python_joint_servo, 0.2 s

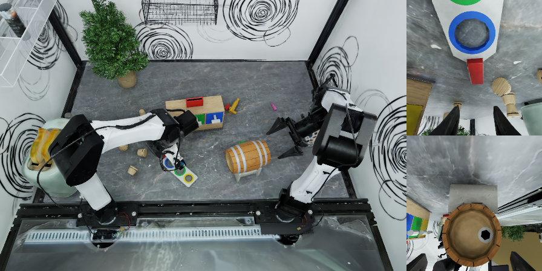R joints -23 99 67 -92 -38 39, 209 -278 129, -19 73 -66, -96 -27 -2, 94. L joints -52 96 63 -58 -29 86, 236 138 75, 36 36 -86, -70 71 0, 39. Camera -199 -8 881, 51 -2 -86, -2 -100 1
right.servo_j([-0.394, 1.725, 1.165, -1.609, -0.665, 0.675])
right.gripper.move(0.094)
left.servo_j([-0.899, 1.680, 1.095, -1.019, -0.514, 1.494])
left.gripper.move(0.039)

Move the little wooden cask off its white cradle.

right.servo_j([-0.382, 1.593, 1.018, -1.530, -0.736, 0.605])
left.servo_j([-0.899, 1.680, 1.095, -1.019, -0.512, 1.494])
left.gripper.move(0.040)
